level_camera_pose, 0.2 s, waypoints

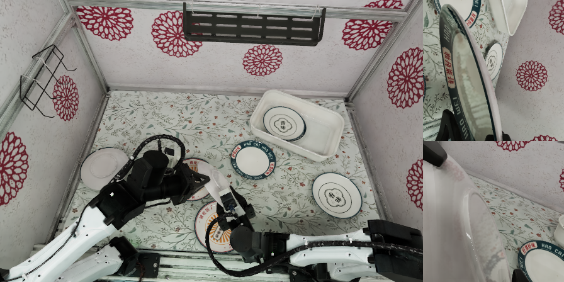R 53 713 292, -35 14 93, 90 -22 37, 38. L -8 646 302, 81 46 36, 40 -89 23, 5. Camera 900, 1 83 56, 100 -2 0
R513678323465514593590478537038 L498662326581546536540411523005

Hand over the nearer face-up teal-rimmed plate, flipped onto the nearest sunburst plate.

R520679326471522593595498530038 L500669316587544525541410514000
